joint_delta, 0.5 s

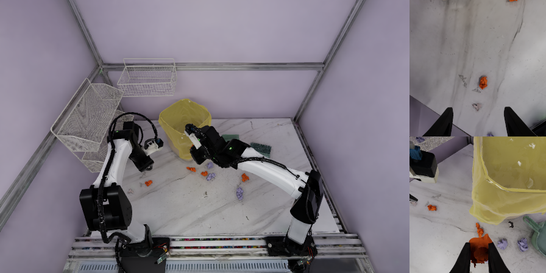R joints 53 105 101 -38 8 5, 326 99 257, 55 51 -66, 69 -72 3, 19. L joints 7 90 81 -72 6 57, 313 323 164, 17 -9 -98, -77 -63 -7, 56. Camera -127 61 904, 63 -1 -78, -1 -100 0

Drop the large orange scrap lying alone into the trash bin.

R445491589537468461486 L525512415534481603501
